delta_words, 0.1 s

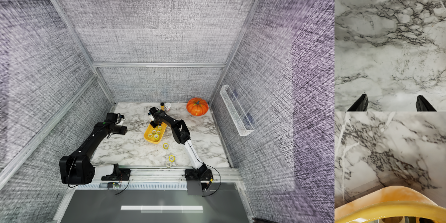R -114 849 549, -23 95 23, 72 1 70, 57. L -364 740 419, 6 91 40, 99 0 -14, 56. Camera 878, 0 76 65, 100 0 0

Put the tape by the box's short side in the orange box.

R up 22 near 1 tipaway 1 tipleft 1 close 1 L right 0 tipaway 0 close 1
